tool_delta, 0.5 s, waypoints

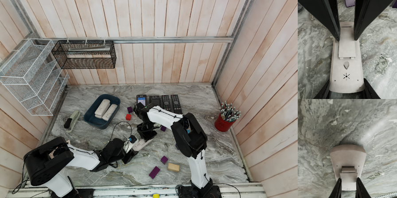R -32 850 414, -17 98 -13, 64 1 -77, 24. L -93 878 365, 60 63 49, 63 0 -78, 48. Camera 891, -1 77 64, 100 1 0

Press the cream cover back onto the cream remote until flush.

R503503508497500501496 L500500500500500500493
